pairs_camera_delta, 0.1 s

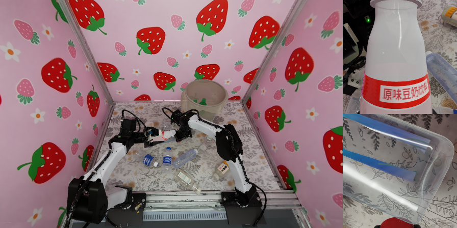R 52 172 928, -18 63 75, 83 -31 46, 30. L -58 125 761, 88 4 47, 14 93 -33, 52. Camera 883, -1 -64 -77

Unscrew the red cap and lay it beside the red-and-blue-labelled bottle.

R: position x=+0 y=+18 z=+15 rotation rx=-0.7 ry=+2.1 rz=-0.4 grip=-17 | L: rotation rx=+0.1 ry=+0.0 rz=+0.1 grip=-6
